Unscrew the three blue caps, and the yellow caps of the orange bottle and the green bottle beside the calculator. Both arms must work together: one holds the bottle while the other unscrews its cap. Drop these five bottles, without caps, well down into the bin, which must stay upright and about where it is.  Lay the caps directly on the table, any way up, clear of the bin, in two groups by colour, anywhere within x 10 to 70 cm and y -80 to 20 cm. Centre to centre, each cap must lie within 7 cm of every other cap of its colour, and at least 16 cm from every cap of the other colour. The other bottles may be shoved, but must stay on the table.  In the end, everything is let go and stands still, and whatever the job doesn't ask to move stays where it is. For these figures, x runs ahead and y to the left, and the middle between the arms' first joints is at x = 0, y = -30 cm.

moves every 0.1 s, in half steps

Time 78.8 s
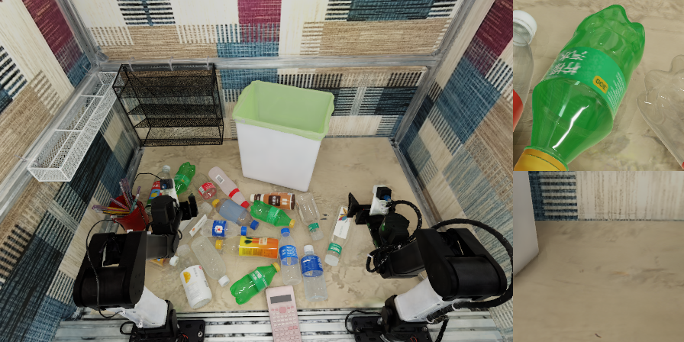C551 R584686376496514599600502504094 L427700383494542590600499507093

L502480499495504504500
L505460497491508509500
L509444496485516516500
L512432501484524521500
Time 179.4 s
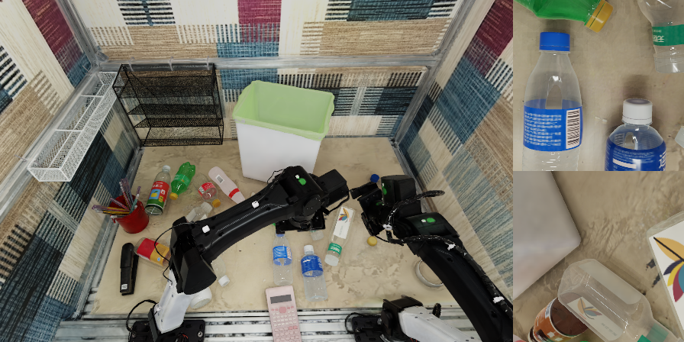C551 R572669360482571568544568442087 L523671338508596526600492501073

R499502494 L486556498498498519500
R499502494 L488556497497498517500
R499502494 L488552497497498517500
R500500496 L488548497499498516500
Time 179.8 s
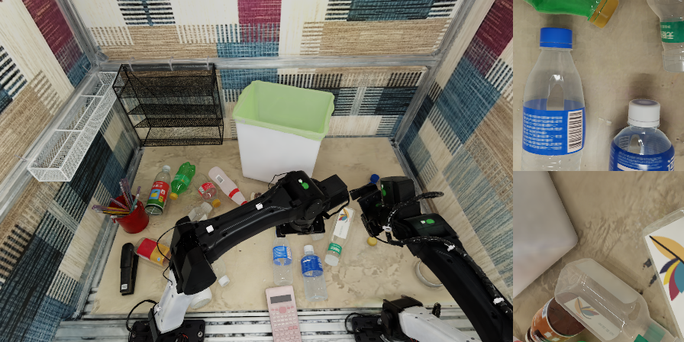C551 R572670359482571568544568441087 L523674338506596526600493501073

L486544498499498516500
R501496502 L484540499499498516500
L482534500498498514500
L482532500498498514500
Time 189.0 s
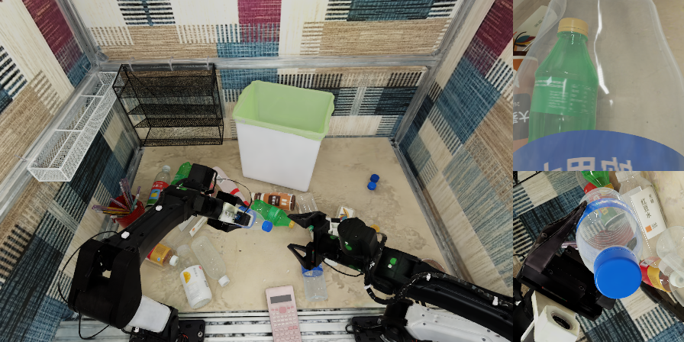C551 R521663336423534554502586448087 L488684357568572512462549421058

L514470502505506487500
L512474501504506489500
L508484498503504492500
L504490500
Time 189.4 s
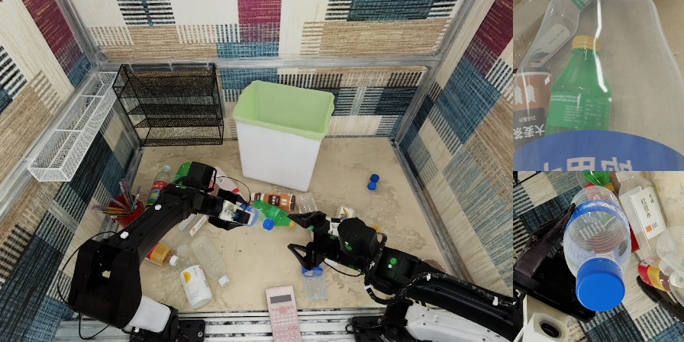C551 R521663336423534554502586448087 L490681357572568511463551423058

L503494501
L500496500
hold
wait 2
R477510513
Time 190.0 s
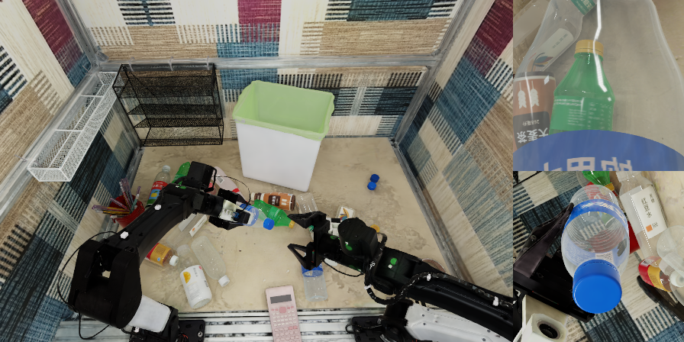C551 R520663336423534554502586448087 L490681357573568511463552423058

R457516525
R457514525
R456508528
R459486531505502506500
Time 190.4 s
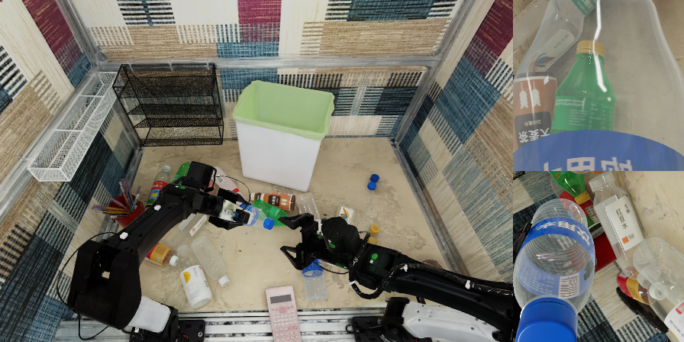C551 R515671338424540552507583445087 L490681357573568511463553423058

R456472534510504511500
R465472528507504510500
R469472524507502510500
R474470524507502510500
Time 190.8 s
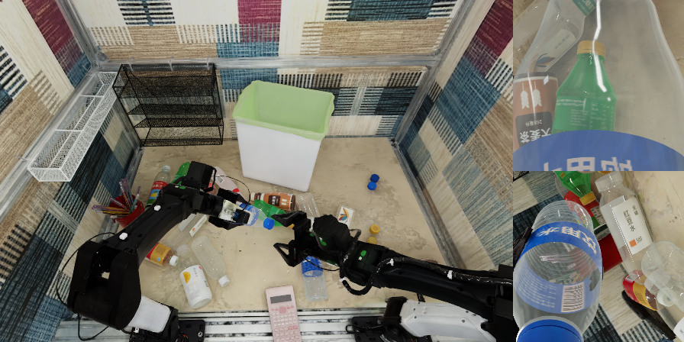C551 R511671341424539552506584446087 L490680357573567511463553424058

R472474525506502508500
R474478524505502506500
R477478522505502506500
R477478522505502506500
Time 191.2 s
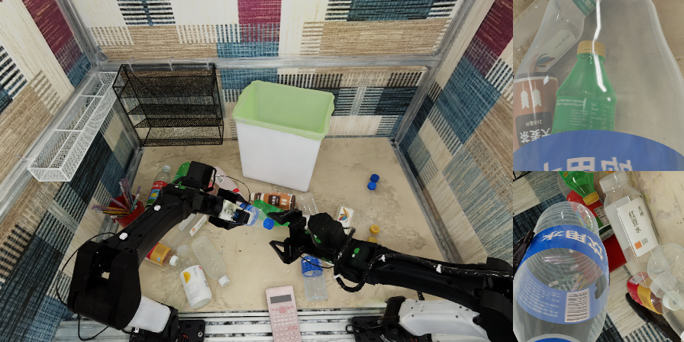C551 R508672343424538553505584447087 L490680357573567511463553424058

R477480522505502506500
R479480521503502507500
R484478517503502505500
R489474514504502505500
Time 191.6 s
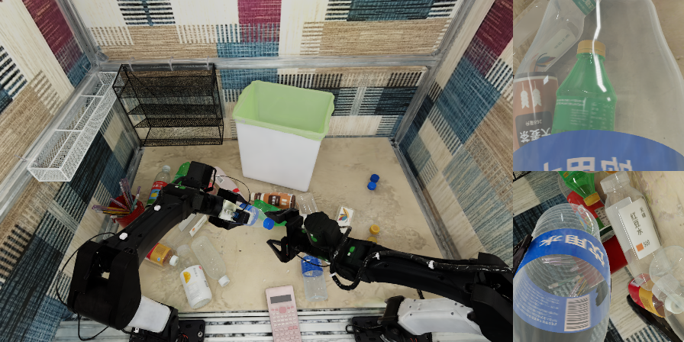C551 R506672344424538553505585447087 L490680357573568511463553424058

R491474513505502506460
R493480512503502505460
R493480512503502505460
R494488510501502502473
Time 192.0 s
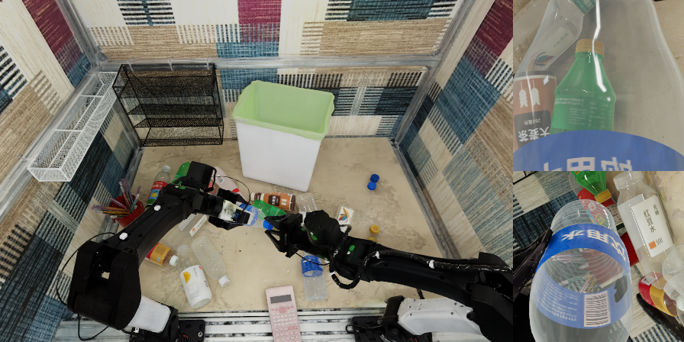C551 R506670345424535554503586448034 L490681357573568511463552423058

R495494504501500502482
R498500501500500500492
R497500499500498500492
R497500499500498500492
R497500499534482475490
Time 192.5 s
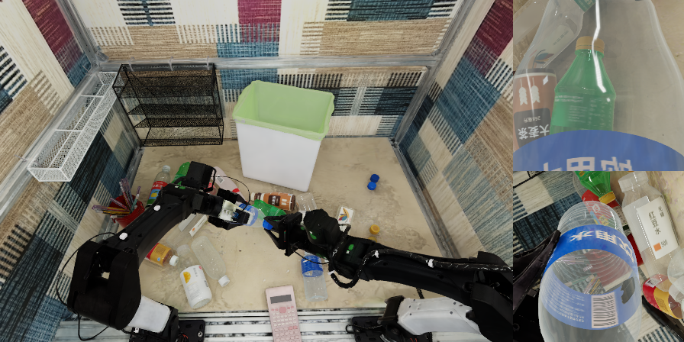C551 R505669345424535555503586450030 L490681358572568512463552423058

R497500499573466448490
R499500498603452424490
R499500498620444412490
R499500498626440407490
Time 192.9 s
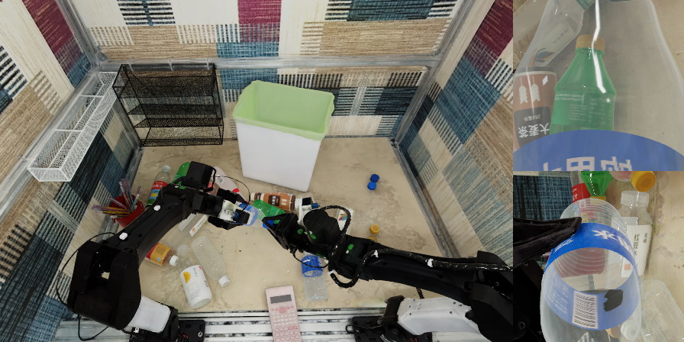C551 R504669344424536554539592494030 L490681358572568512463552423058

R499500498630440405490
R499500498633438403490
R499498498633438403490
R500498500633438403490
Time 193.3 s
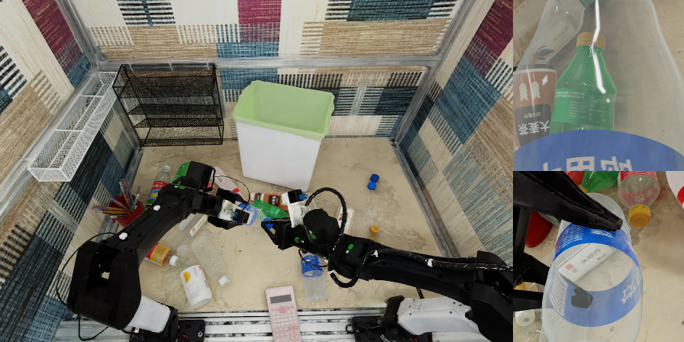C551 R503669342424538553565551556030 L489681358572569512463552423058

R499500498633438403490
R499498498599454428490 L505498497
R498498496563468455490 L508496494
R497500495533482476490 L510496493
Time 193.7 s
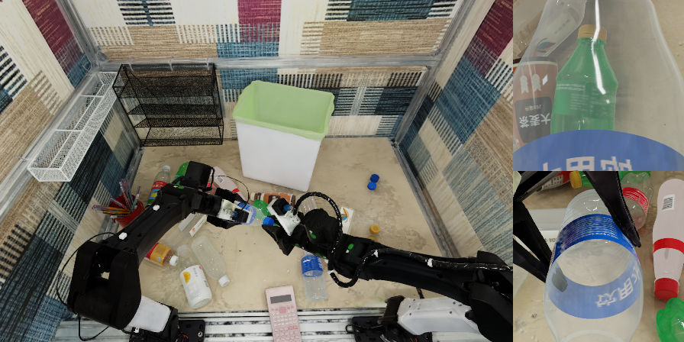C551 R503671341426539554558499581030 L488681359571569513464552423058

R497500495516490488490 L508496494
R497500495508494494490 L508496494
R497500495505494496490 L508496494
R497500495 L508496494
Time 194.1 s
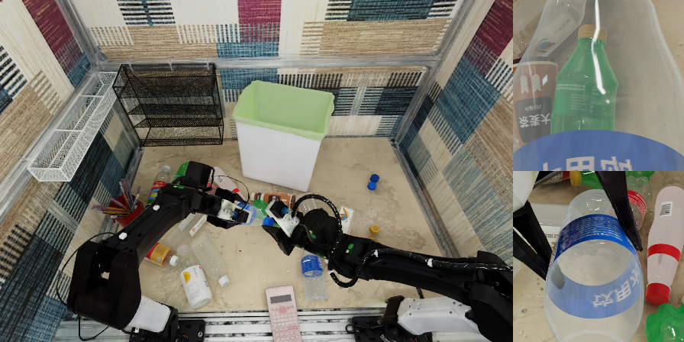C551 R503671341426539554556492582030 L488681359571569513464552423058

R497500495 L508496494
R497500495 L508496494
R497500495 L508496494
R512494488498498501504 L508498494
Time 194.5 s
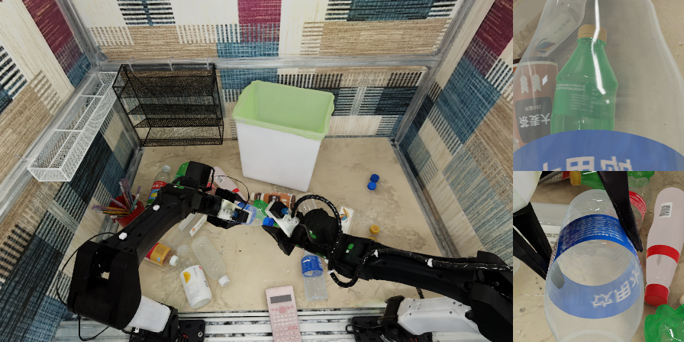C551 R503671341426539554555490583030 L489681359571569513464552423058

R528488480 L508496494
R553482477 L506496495
R573482476
R588492489494506501500 L488484508500496504500
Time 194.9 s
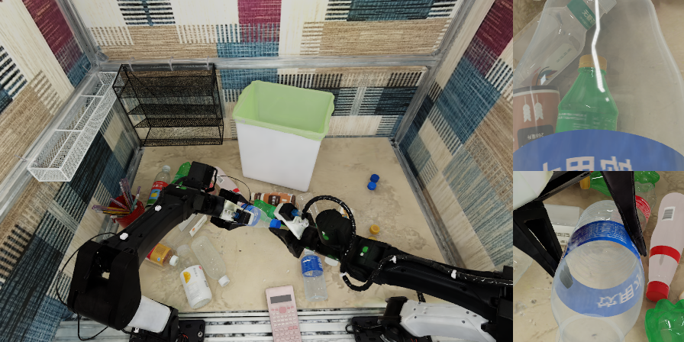C551 R509666338424537553554491584030 L492680356575565509463553423058

R597500503491510495500 L485464514502494508500
R590522503484512490500 L485434520506490508500
R586538503478512486500 L488416526508486507500
R564542499478510486500 L484432521506484508500
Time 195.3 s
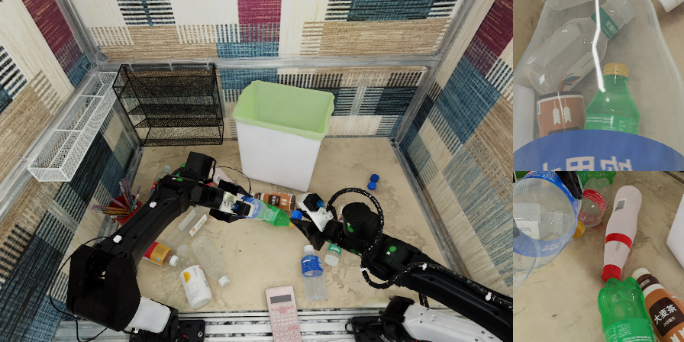C551 R523662341429538559561492579030 L493669358576564511464555425058

R558538501476510487500 L483436526506476508500
R555530503477512489500 L482436533507470510500
R561518511480516490500 L484428541511464508500
R561506515481518493500 L485418552515458504500
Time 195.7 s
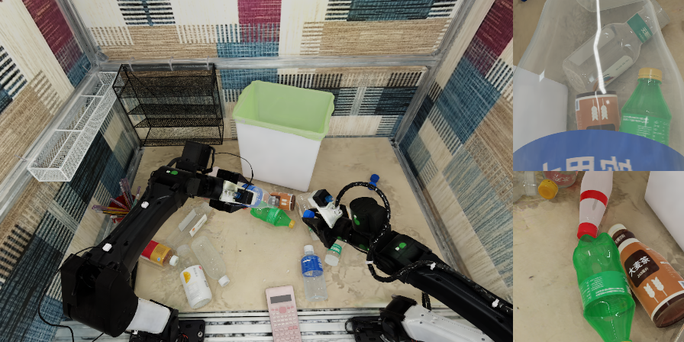C551 R531666344436548560566495575030 L493658360575563519471558424058

R561506515481518493500 L483416557516454501500
R558510514481518493500 L483422561515454499500
R558514514480518494500 L486418573518452496500
R558518519479518492500 L487416579521450492500
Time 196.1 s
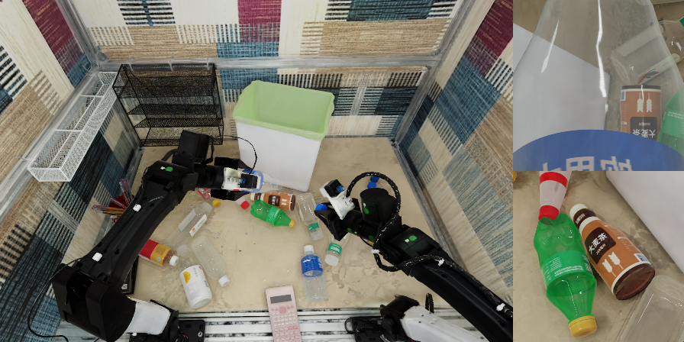C551 R541665349444554563574497567030 L494647365573560532484561423058

R552518517480518494500 L486420578521452492500
R553518519478518495500 L487418584521452488500
R554518521478520495500 L488416590521452483500
R550516521480518496500 L486426587521454483500
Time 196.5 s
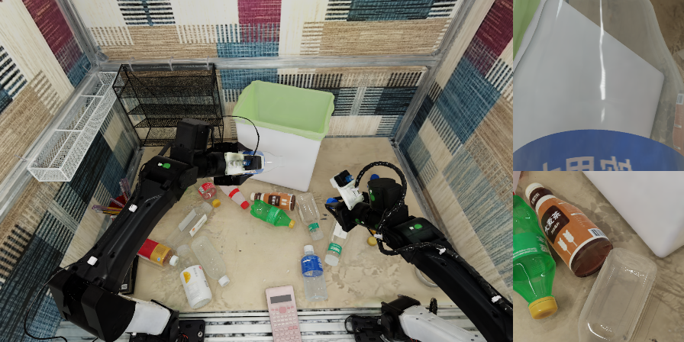C551 R549667355453561564581500559030 L495635372571552547500567426058

R551516522479518497500 L489428594520454482500
R554518525479520497500 L492428599520452477500
R548514521479518499500 L491432593519458480500
R549516523479520499500 L488428596521456474500
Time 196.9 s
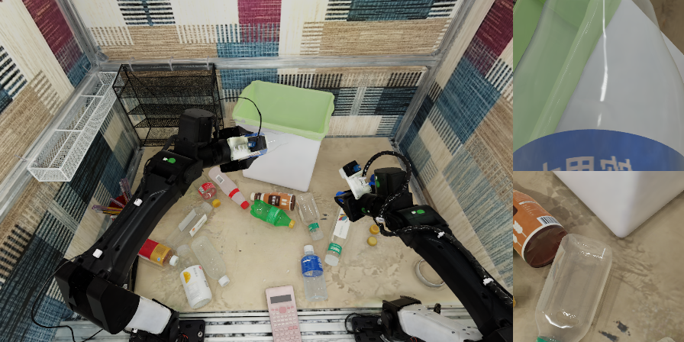C551 R557668361461567564587502550030 L496628380569543558516569430058

R550518527477522498500 L488420601523456469500
R543516521481520498500 L488428590523460474500
R548520526479522499500 L489424594523458469500
R557522531477526498500 L489420598523458465500
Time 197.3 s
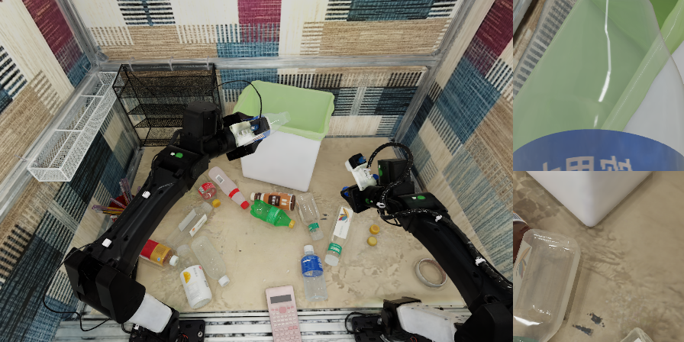C551 R564669368468572561591505542030 L498622389566532568532570436058

R548518526479524499500 L488428586521462470500
R552520530479526499500 L488428590521462466500
R554524530478530500500 L487426593522462463500
R566526546473536499500 L490420604525462455500
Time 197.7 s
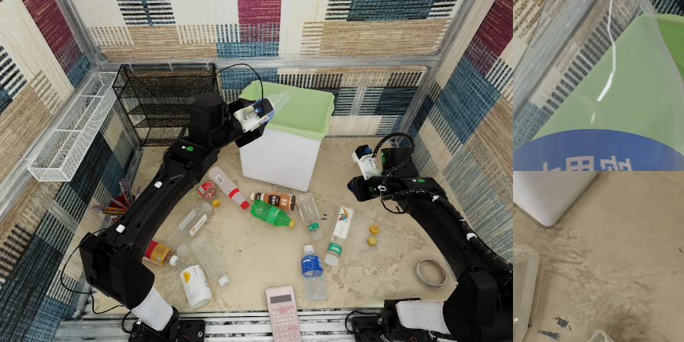C551 R571671376476577558595506531030 L501616399563520575547567442058

R571530551471540500500 L491422611525460450500
R567534548471540500500 L490430609524462449500
R565536544471540500500 L491430606525464446500
R564540545470542501500 L490436604525466450500
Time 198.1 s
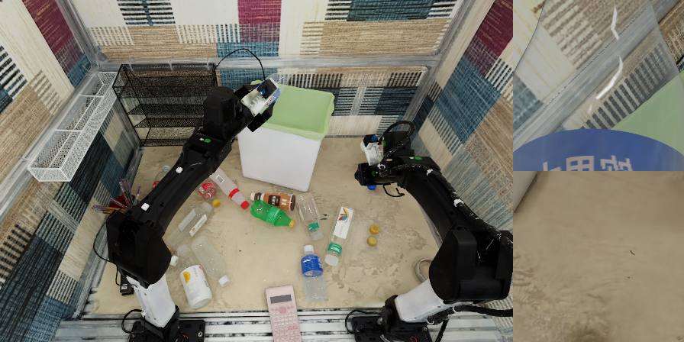C551 R580675388485584553599508515030 L505612413558504581564559451058

R564542545470542501500 L490440604522468454500
R563548543468544502500 L491456602519472462500
R560552538468544502500 L489472598515476471500
R557558535468544502500 L488488586512478479500
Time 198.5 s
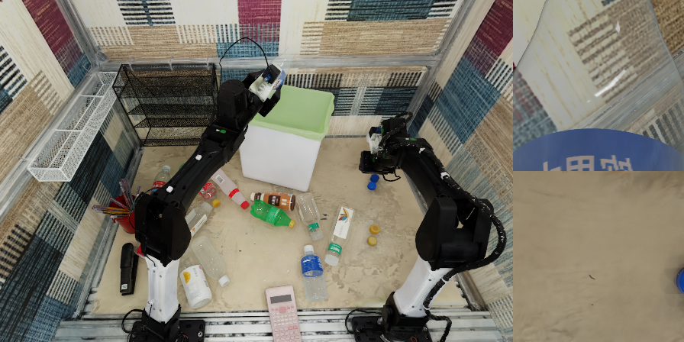C551 R588680400492589545599510497030 L510609426555491583574552457058

R553562532466544503500 L485500576508478485500
R550570530469542504500 L478498555508478489500
R548574526469540504500 L468492540506480490500
R544582517471536505500 L463486529507480492527
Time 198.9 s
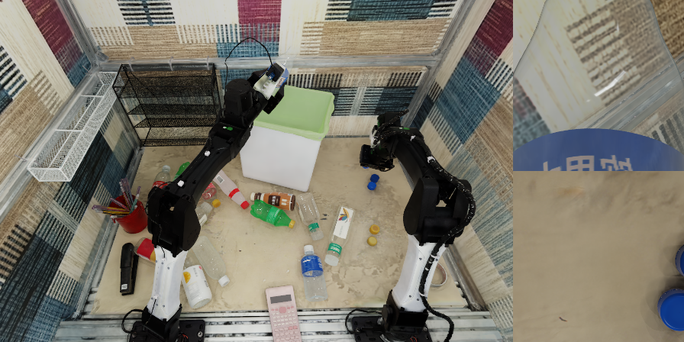C551 R594689411497593537597511480030 L512612431554490584575551457062

R539586517475532503500 L463480524507480492527
R533590509479524501500 L465480523507480492517
R528594507482520500500 L465482523507480492500
R523588502488514499500 L469488524505482493500
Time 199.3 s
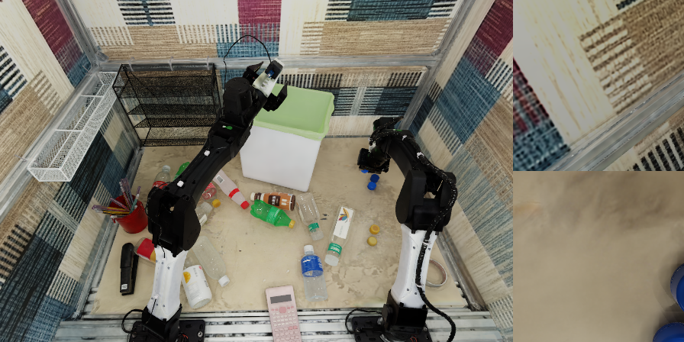C551 R598702415498596529595510471030 L511609431551487585577550461084

R520580506493512499500 L475500521502486495500
R519566502495510498500 L471490500501490497500
R515562495495510498500 L469472477499494498500
R513554485490510498500 L467460449
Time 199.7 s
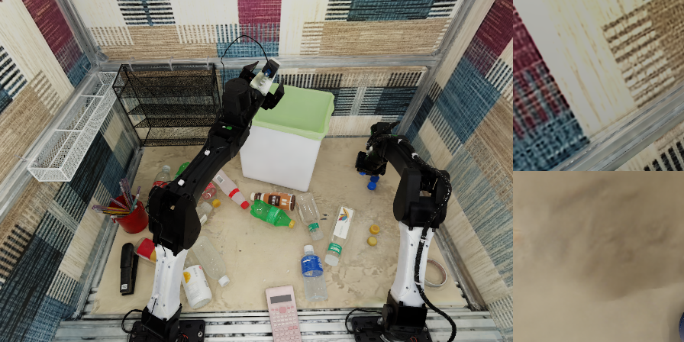C551 R599709418499595531595511470030 L507610433547487587580549465084

R513542481490510498500 L461444423
R513532481490508498500 L454428403
R512530479490508498500 L450422395507500497500
R511530477488508499500 L454436398505500497500
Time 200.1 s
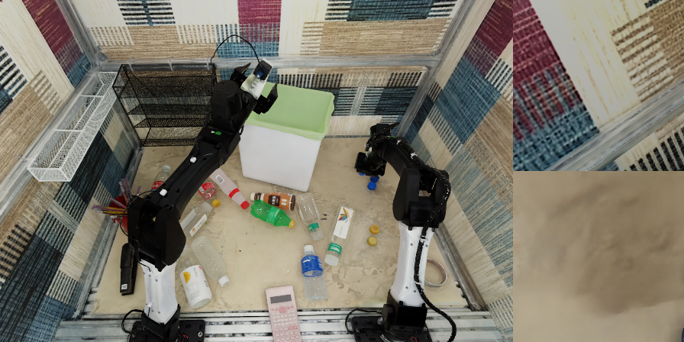C551 R599710419499595532595511470030 L501604422546487588580549465084

R510530475488508499500 L456452403
R511528477488508499500 L461468408
R508522480491506500500 L461476408
R505512487494504501514 L461476410
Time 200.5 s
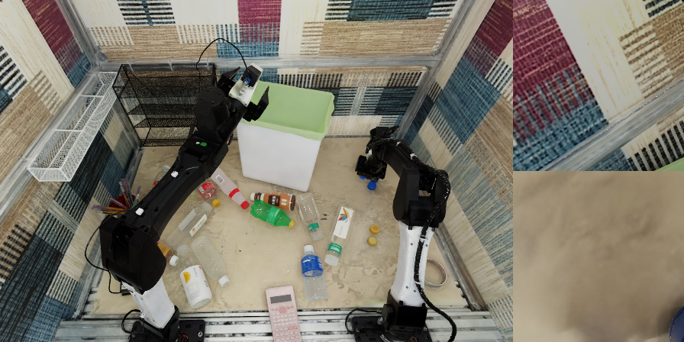C551 R601713417501596528594509467031 L495601409545487588580549466084

R500504491496502500513 L464474411
R497480495498500501509 L475476434
R498458496 L486484458
R498430490 L495492476
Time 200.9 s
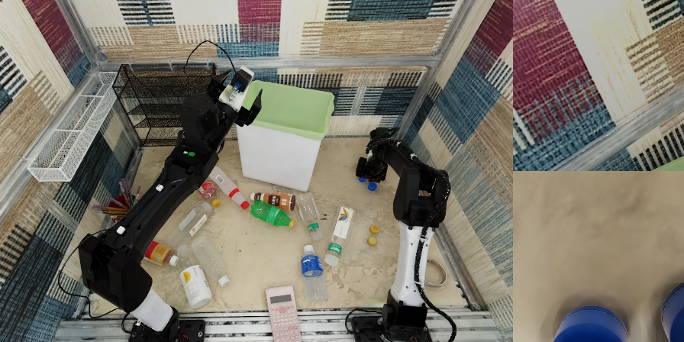C551 R601714414501597524594508466042 L491597402545484588581548467084

R499400489504496500500 L500504482
R500408491506496499500 L500504482
R499388483511490499500 L500504482
R496374478513486500500 L499500485
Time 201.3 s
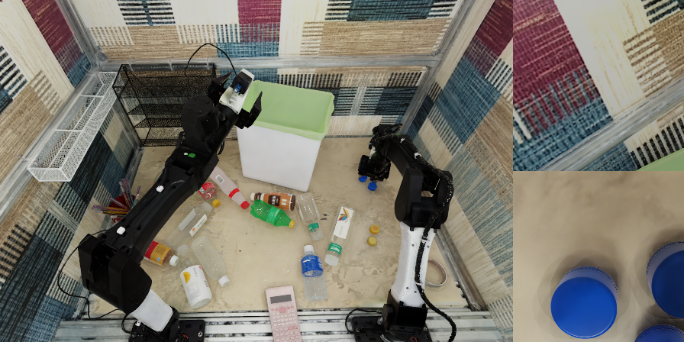C551 R601707411500598521594507466042 L491598402545486588581549467084

R493372472513482500500 L498492486
R486376460512480501540 L498492490
R478388449509478500540 L500500496
R476412454505482502527 L503508501
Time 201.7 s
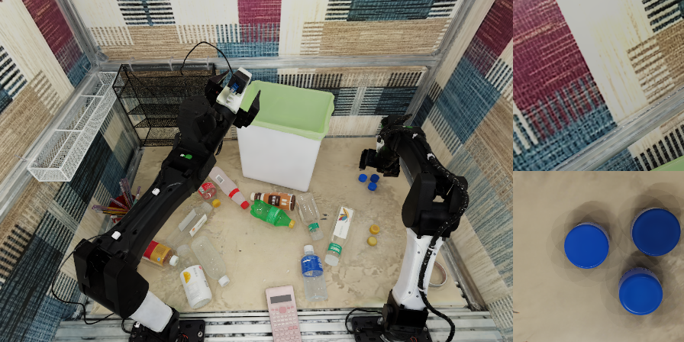C551 R601693406500597524596507472082 L490596400545484588581548467084

R466426452505482502507 L504512503
R455434453506480504500 L504510503
R461448459506482504500 L502504504
R451450468508482503500
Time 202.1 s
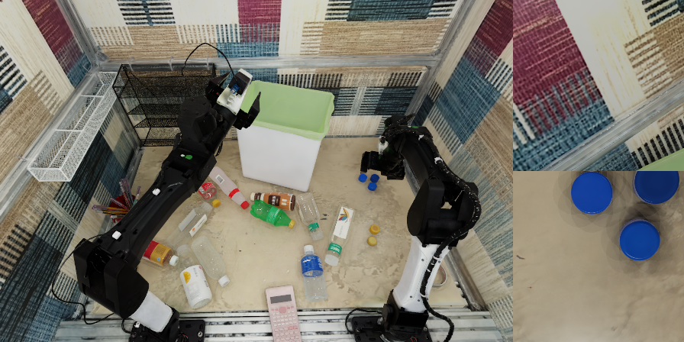C551 R598688398499597523597507476087 L490597400545485588581549467084

R445456478510484502500
R443464478508484503500
R454464487511486504500
R463466493512490503500
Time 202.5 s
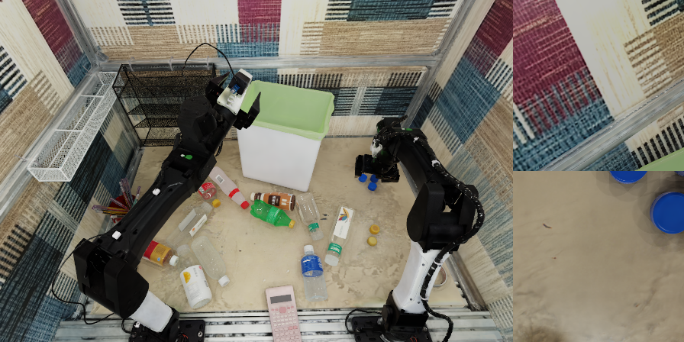C551 R592688394498598521598506481087 L490597400545485588581549467084

R468468498512492503500
R465468501514492502500
R464466504514492502500
R467466505514494502500
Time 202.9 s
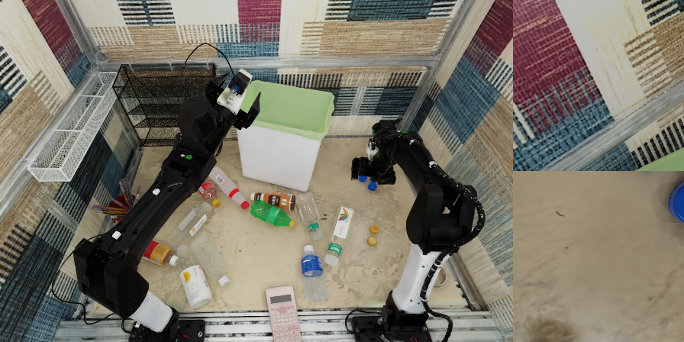C551 R589689393497598520598507483087 L490597400545485588581549467084

R469464506515496504500
R471466505515496504500
R478464504514496502500
R481462507514496502500
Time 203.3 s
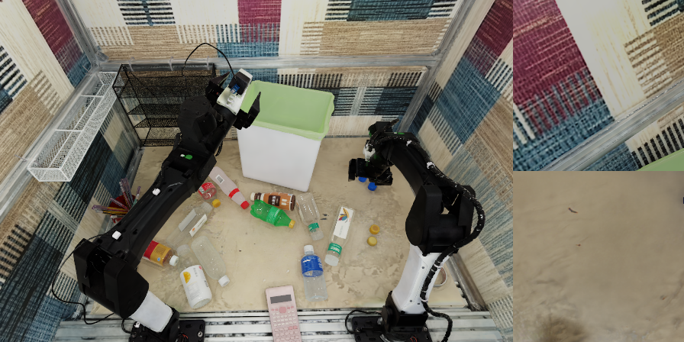C551 R586690393496598521598507484087 L490597400545485588581549467084

R484460508514496502500
R486462507514496502500
R487460506512496503500
R487462504512496503500
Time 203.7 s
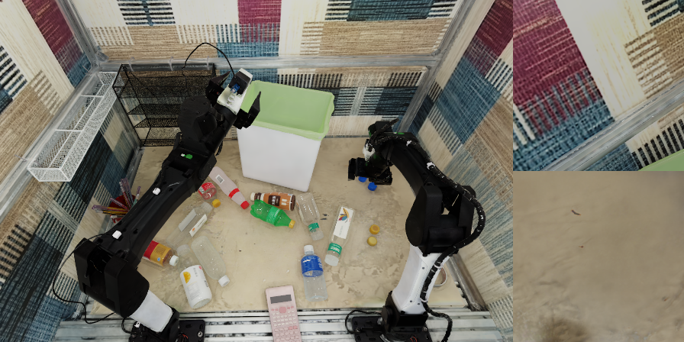C551 R586689393496597522598507484087 L490597400545485588581549467084

R487464506512496503500
R491476504510498502500
R495492504
R496504502
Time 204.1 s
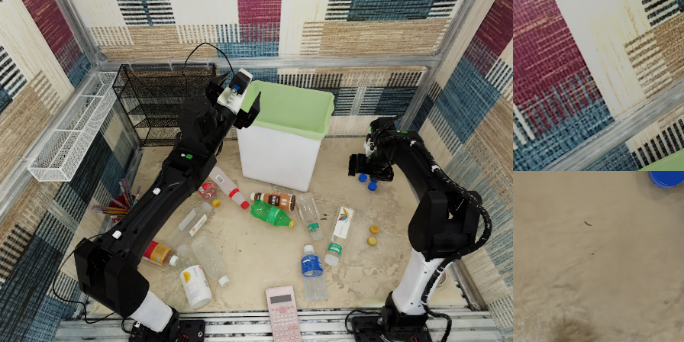C551 R585684394496596528599508486087 L490597400545485588581549467084

R497510499
R499510498
R499508498
R500506500
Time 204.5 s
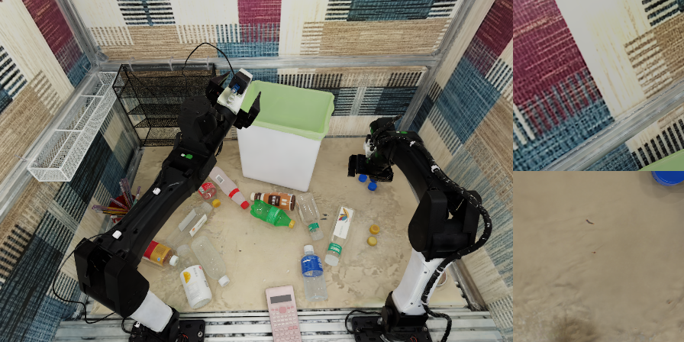C551 R585684393495596528599509486087 L490597400545485588581549467084

R500504500
R501504502
R500504500
R500504500
R500504500
R500504500
hold
R500504500
R500504500
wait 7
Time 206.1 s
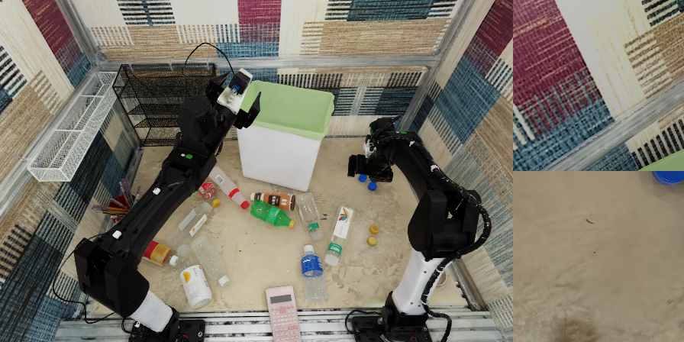C551 R585685393495596527599509485087 L490597400545485588581549467084

hold
hold
hold
hold
